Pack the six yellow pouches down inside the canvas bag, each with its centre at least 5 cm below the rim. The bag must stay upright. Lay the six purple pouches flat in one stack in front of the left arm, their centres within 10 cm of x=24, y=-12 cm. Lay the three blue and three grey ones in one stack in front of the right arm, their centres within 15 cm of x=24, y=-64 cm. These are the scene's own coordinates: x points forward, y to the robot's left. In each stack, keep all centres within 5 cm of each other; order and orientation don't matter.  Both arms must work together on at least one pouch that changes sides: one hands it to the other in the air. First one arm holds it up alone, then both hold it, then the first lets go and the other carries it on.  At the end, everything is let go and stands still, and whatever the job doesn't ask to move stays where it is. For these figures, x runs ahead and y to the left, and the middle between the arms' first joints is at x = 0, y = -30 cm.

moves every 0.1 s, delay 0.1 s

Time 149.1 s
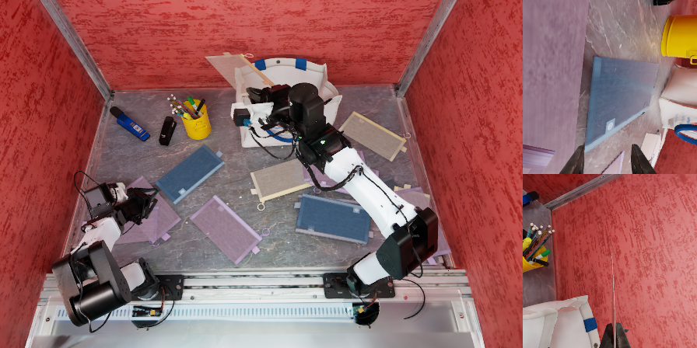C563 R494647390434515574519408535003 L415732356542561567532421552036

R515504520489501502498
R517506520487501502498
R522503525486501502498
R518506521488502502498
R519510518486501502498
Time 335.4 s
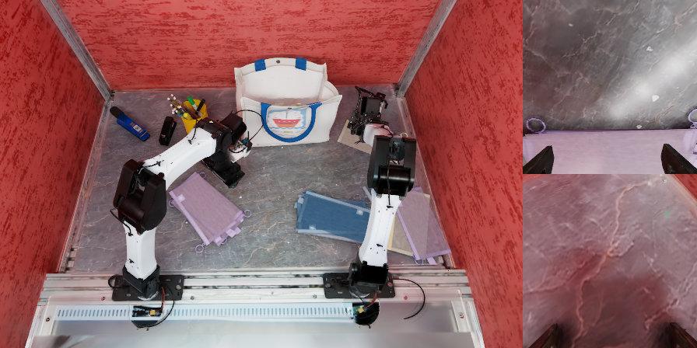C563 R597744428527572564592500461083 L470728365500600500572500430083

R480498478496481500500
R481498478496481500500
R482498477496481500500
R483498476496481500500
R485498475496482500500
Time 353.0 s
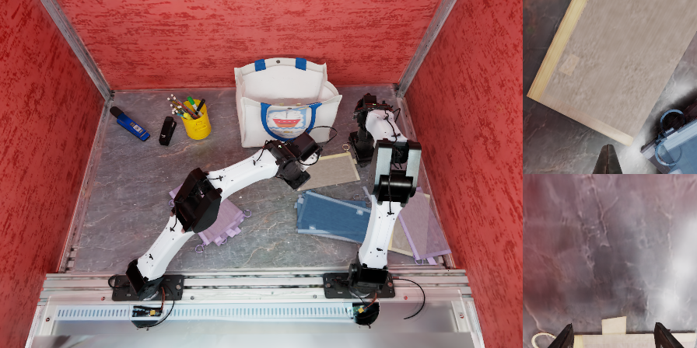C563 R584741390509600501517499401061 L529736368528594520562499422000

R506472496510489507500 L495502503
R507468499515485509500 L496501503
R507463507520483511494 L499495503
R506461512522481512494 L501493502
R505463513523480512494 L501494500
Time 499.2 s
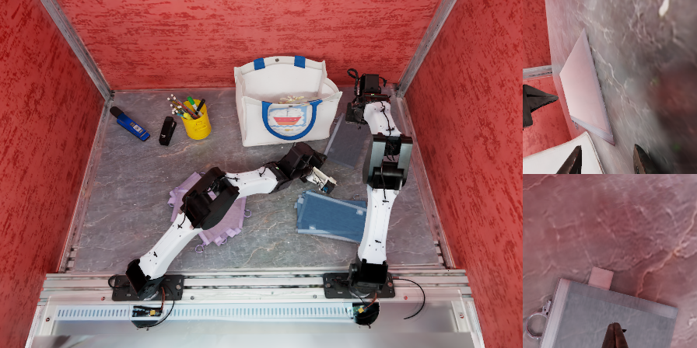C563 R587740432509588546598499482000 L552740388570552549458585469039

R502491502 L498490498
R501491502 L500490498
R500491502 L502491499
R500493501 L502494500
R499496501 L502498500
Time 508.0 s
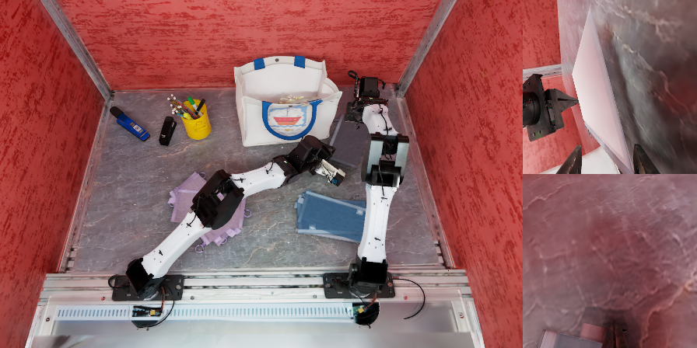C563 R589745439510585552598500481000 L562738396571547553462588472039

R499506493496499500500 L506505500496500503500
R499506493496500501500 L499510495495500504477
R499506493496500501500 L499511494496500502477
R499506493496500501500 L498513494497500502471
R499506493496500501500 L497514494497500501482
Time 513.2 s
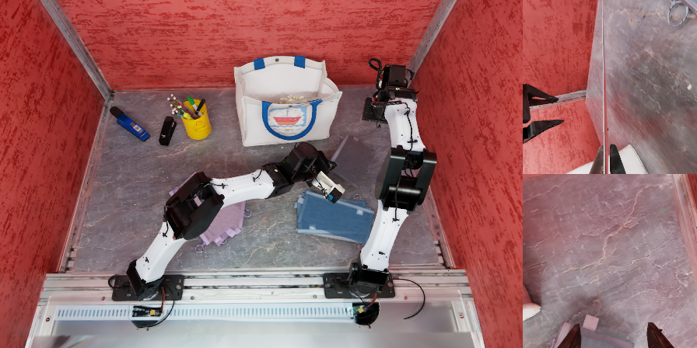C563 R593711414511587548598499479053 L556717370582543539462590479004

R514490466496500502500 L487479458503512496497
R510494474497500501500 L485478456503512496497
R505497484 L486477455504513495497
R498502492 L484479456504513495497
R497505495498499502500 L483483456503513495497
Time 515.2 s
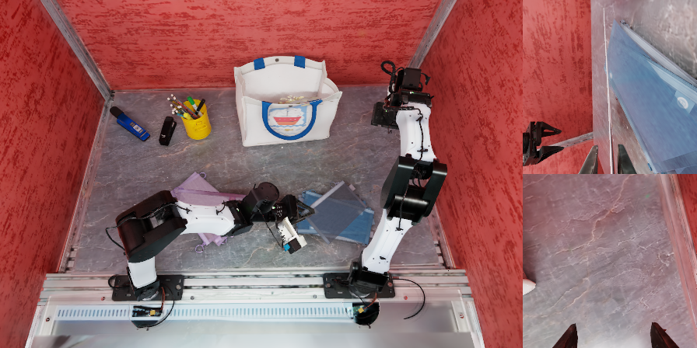C563 R597708405509589545598500479056 L534723332591541511460591493015

L494523498501502501508
L496518499501502500508
L495518499
L494520498500502502500
L494520497500502503500
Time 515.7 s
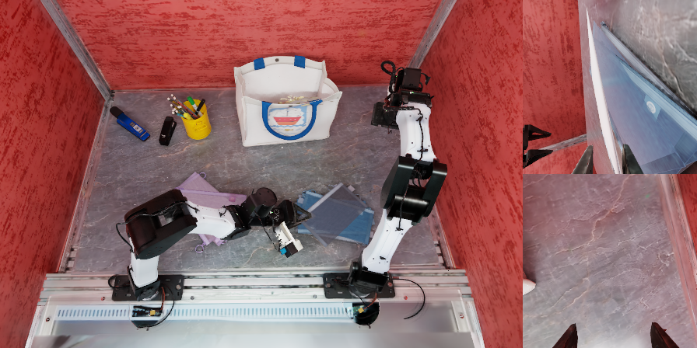C563 R597708405509589545598500479056 L533729332591541511460591494022

L495516498
L496517498
L496519498
L496520497
L496517497
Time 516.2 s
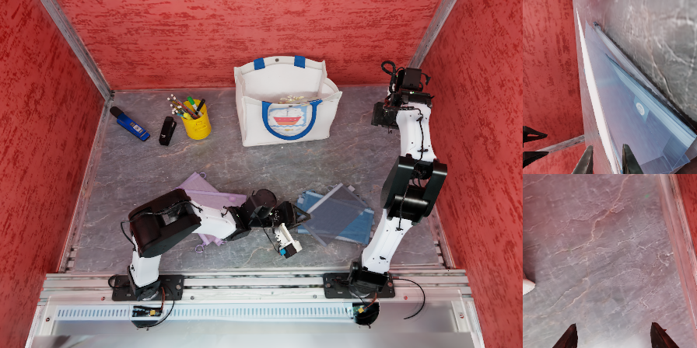C563 R597708405509589545598500479056 L533731332590541511459591494022

L496513497
L496511498
L496511497
L496512497
L496512497
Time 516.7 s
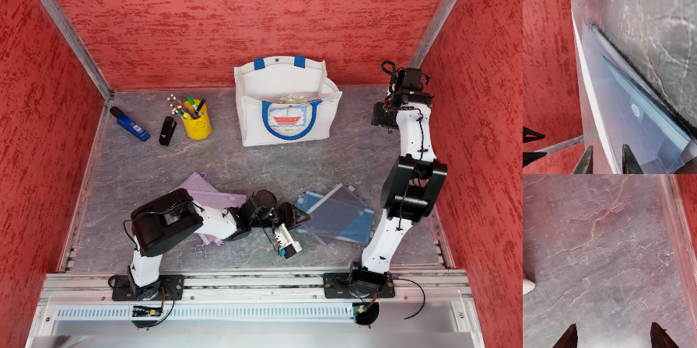C563 R597708405509589545598500479056 L533732332590541511459591494022

L496511498
L497507499
L499502500
hold
hold
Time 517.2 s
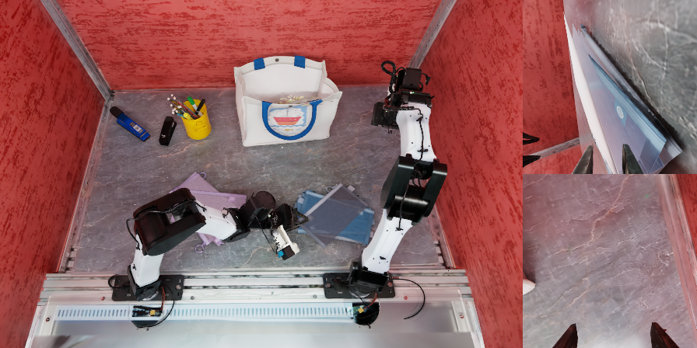C563 R597708405509589545598500479056 L532735331590543510458590494022

hold
hold
L500500498499500508509
L500499497498500516509
L486497497497500522507
L470495499497498525500
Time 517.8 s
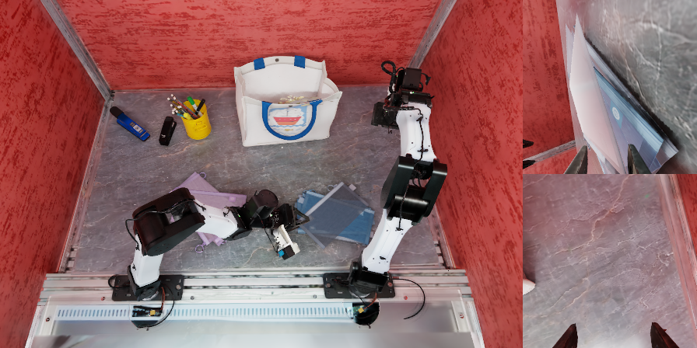C563 R597708405509589545598500479056 L532735332586551509450586494032

L457490495498498520500
L454484494499499513500
L464488497499499508500
L472484501499498507505
L481478503498497506505
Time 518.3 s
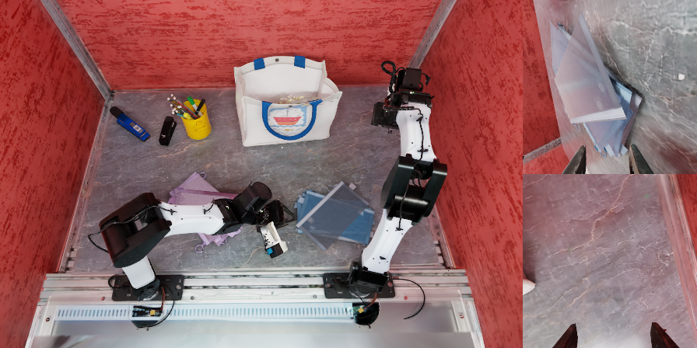C563 R597708405509589545598500479056 L519730331578562509438578492035

L481462510498495505511
L482445518500492504509
L480436524500490504513
L475440524499488505509
L472461517498489507507
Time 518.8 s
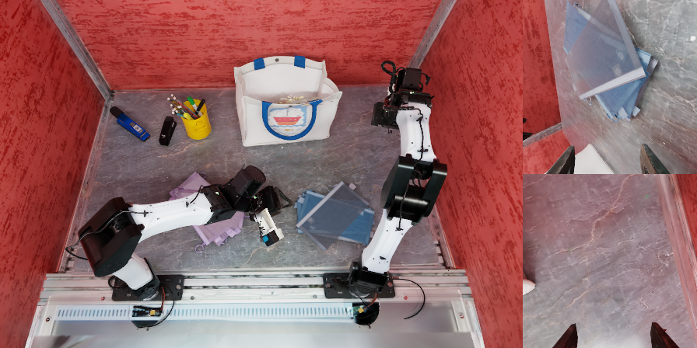C563 R597708405509589545598500479056 L515712339575564516438577487054

L472480510497490508500
L475492504496492508500
L479491503497493506500
L484485504499493503500
L487480505500494501500
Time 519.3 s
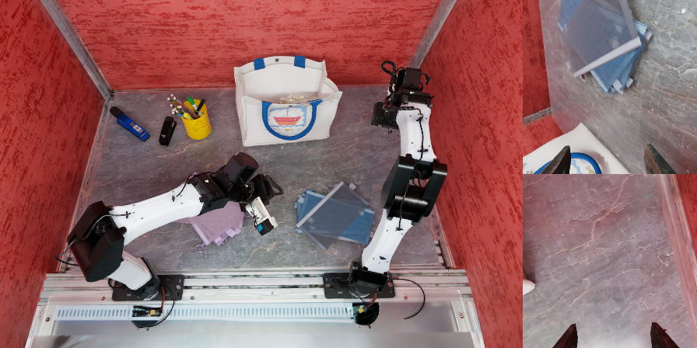C563 R597708405509589545598500479056 L507711342568570519433571479057

L488478505501494501500
L488479506501494501500
L489480505501494500500
L491482503501495500500
L493483502501496499500
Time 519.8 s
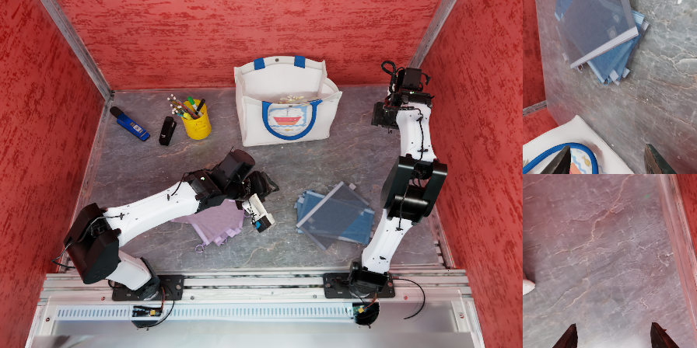C563 R597708405509589545598500479056 L505709344566572522432570476057

L495483501501497499500
L495483501501497499500
L496483501
L496483501501497499500
L497484502
L497491501
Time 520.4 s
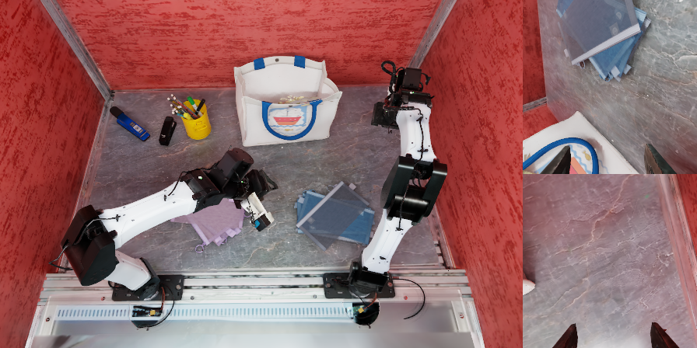C563 R597708405509589545598500479056 L504705344567571524434571476057

L498499500
L499503500
L500503500
L501502500
hold
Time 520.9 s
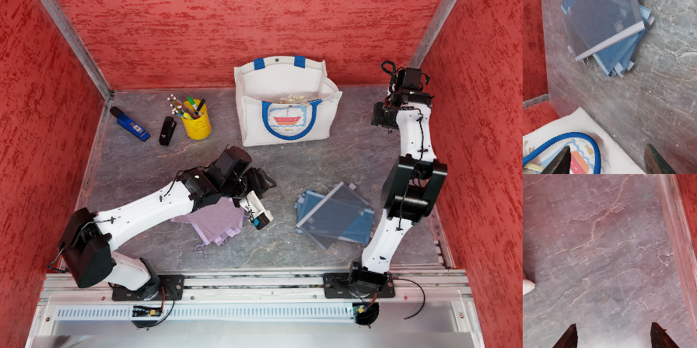C563 R597708405509589545598500479056 L503704344566571524434570475057

hold
hold
hold
hold
hold
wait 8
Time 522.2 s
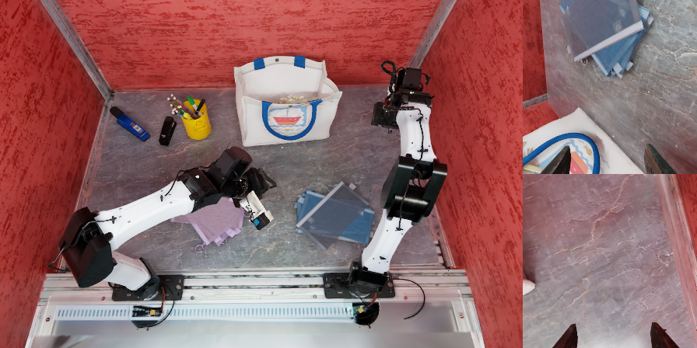C563 R597708405509589545598500479056 L503705344566571524433570475057

hold
hold
hold
hold
hold
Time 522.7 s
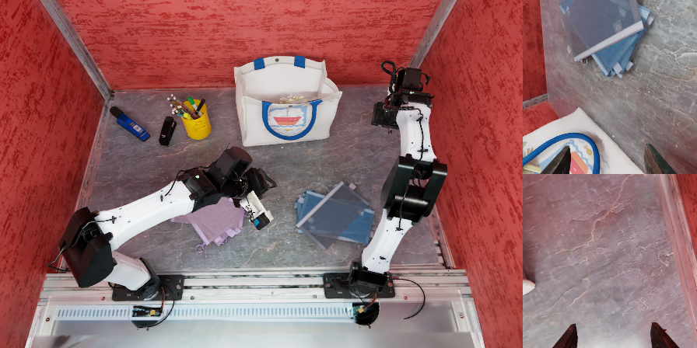C563 R597708405509589545598500479056 L503705344566571524433570475057

done
